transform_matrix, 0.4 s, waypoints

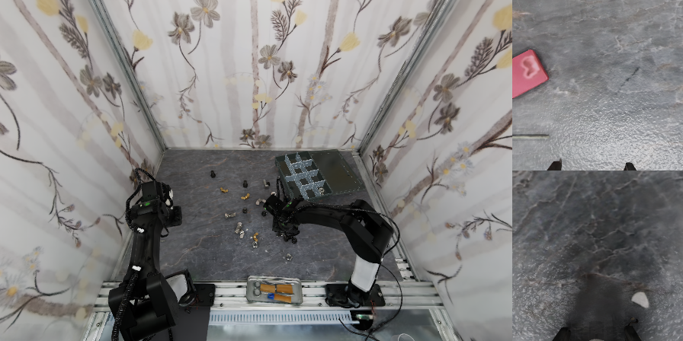R 255 -67 16, 21 -4 -98, -12 -99 1, 31. L 237 376 137, 37 5 -93, 17 -98 1, 40. Camera -130 69 884, 63 -1 -77, 0 -100 2
right matrix: 0.970 -0.118 0.211 0.255 -0.112 -0.993 -0.038 -0.067 0.214 0.014 -0.977 0.016; gripper: 0.031
left matrix: 0.913 0.173 0.369 0.237 0.164 -0.985 0.054 0.376 0.373 0.011 -0.928 0.137; gripper: 0.040

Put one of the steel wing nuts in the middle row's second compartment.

right matrix: 0.969 -0.119 0.219 0.255 -0.115 -0.993 -0.028 -0.066 0.220 0.002 -0.975 0.019; gripper: 0.000
